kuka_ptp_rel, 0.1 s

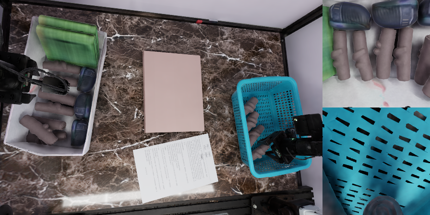R joints 7 88 51 -56 -7 63, 227 -360 43, -7 13 -99, -85 -52 -1, 50. L joints 5 118 123 -88 9 103, 415 411 184, 10 -15 -98, -98 14 -12, 47. Camera 289 202 702, 13 -22 -97, -2 -98 22

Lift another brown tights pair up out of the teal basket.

R: GRIP(49.7)
L: PTP_REL {A1 0.00, A2 -0.15, A3 -0.25, A4 0.13, A5 0.00, A6 0.23}
L: GRIP(46.5)
